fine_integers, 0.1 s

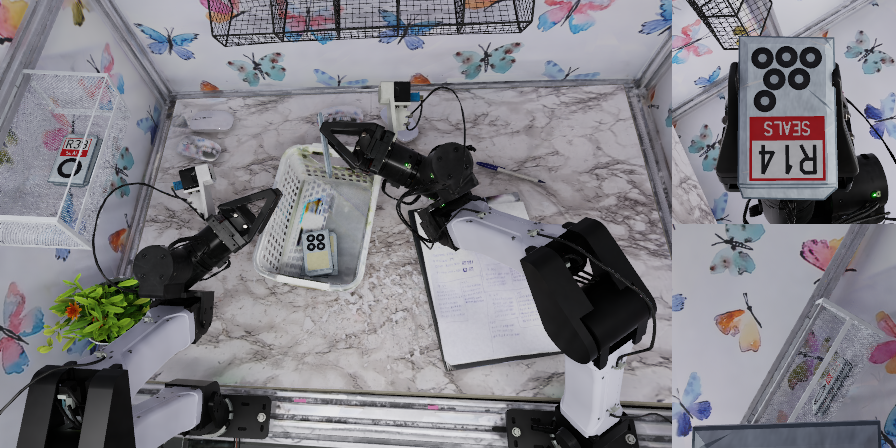R 399 84 314, 30 90 32, 48 14 -86, 57. L 307 173 279, 61 -77 21, -48 -15 86, 85. Camera 0 -5 854, 41 12 -90, 5 -99 -11
39862,8362,31362,-12711,-644,-6471,5692,30721,17261,27860,14248,1299,9665,8533

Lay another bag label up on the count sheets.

39862,8362,31362,-12729,-640,-6466,4572,32216,15929,27604,14374,1626,9791,8608
